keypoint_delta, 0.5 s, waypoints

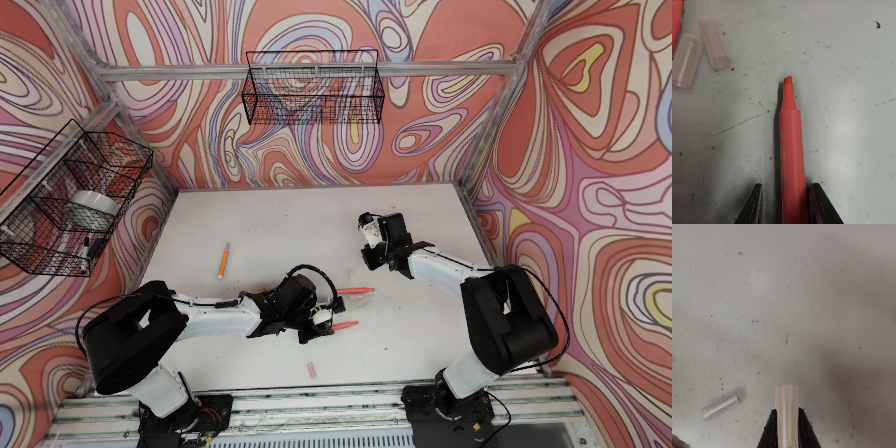R 89 711 473, -34 75 56, 85 0 53, 13. L -26 777 273, 63 77 10, 19 -3 -98, 28. Camera 792, -1 78 63, 100 1 0

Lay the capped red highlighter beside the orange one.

R500500500511500507489500493 L502503501501498509502496500
